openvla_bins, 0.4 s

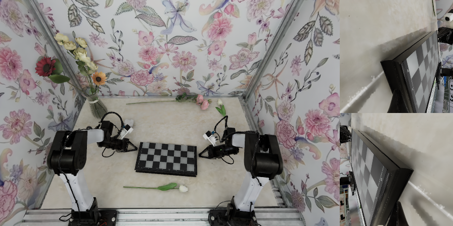R 169 229 917, -81 33 49, 58 26 77, 0. L -190 196 929, 82 32 47, 55 -25 -80, 0. Camera 883, 1 -63 -78

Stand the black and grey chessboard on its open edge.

128 128 128 128 128 128 0 128 128 128 127 128 127 0
